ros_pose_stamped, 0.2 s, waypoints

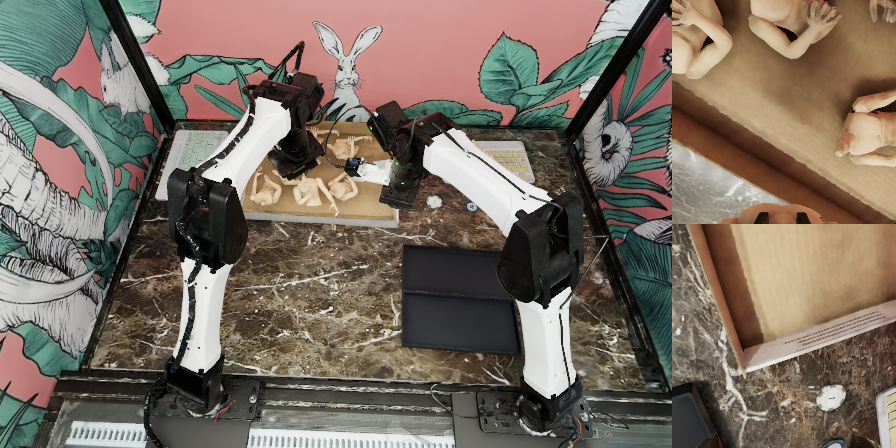R 406 -56 140, 29 0 -96, 93 -24 28, 58. L 447 157 143, 17 -3 -98, 59 -80 12, 13. Camera -119 46 831, 54 3 -84, 5 -100 -1
right_pose: {position: {x: 0.4061, y: -0.0560, z: 0.1402}, orientation: {x: 0.779, y: 0.609, z: 0.115, w: 0.092}}
right_gripper: {position: 0.0577}
left_pose: {position: {x: 0.4468, y: 0.1569, z: 0.1427}, orientation: {x: 0.946, y: 0.313, z: 0.079, w: 0.039}}
left_gripper: {position: 0.0134}

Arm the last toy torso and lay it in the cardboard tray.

right_pose: {position: {x: 0.4260, y: -0.0786, z: 0.1161}, orientation: {x: 0.796, y: 0.596, z: 0.090, w: 0.052}}
right_gripper: {position: 0.0581}
left_pose: {position: {x: 0.4674, y: 0.1775, z: 0.1428}, orientation: {x: 0.917, y: 0.381, z: 0.122, w: 0.018}}
left_gripper: {position: 0.0000}
